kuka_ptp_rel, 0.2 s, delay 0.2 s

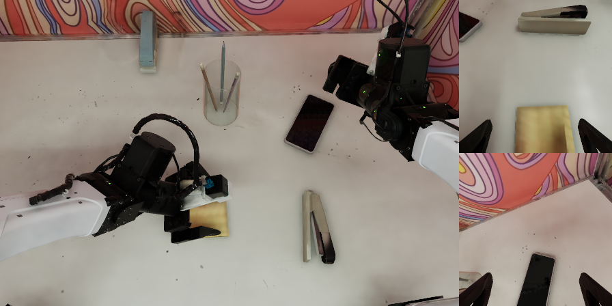R joints 7 88 59 -6 7 23, 450 -274 176, 82 -3 -57, -22 -94 -26, 92. L joints -37 96 42 2 34 41, 237 5 50, 6 -76 -65, -100 -3 -6, 91. Camera 0 5 723, 47 -5 -88, -3 -100 4

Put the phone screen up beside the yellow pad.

R: PTP_REL {A1 3.02, A2 8.05, A3 6.11, A4 -5.52, A5 3.07, A6 4.71}
L: PTP_REL {A1 5.45, A2 -8.01, A3 -2.92, A4 -4.88, A5 -5.26, A6 -0.06}
L: GRIP(92.0)
